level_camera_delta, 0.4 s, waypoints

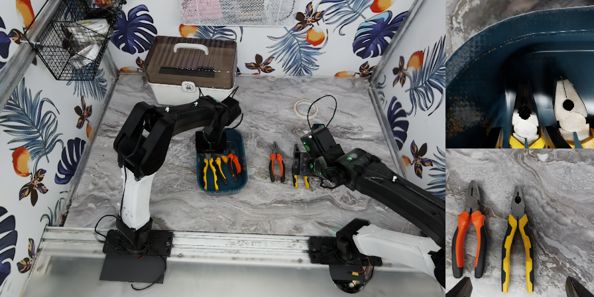R 260 719 408, 2 83 56, 100 0 -4, 78. L -60 794 495, -17 98 9, 98 16 7, 33. Camera 834, -1 84 54, 100 1 0

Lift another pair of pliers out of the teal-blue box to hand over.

R500500500500500500501 L500520500496501502499
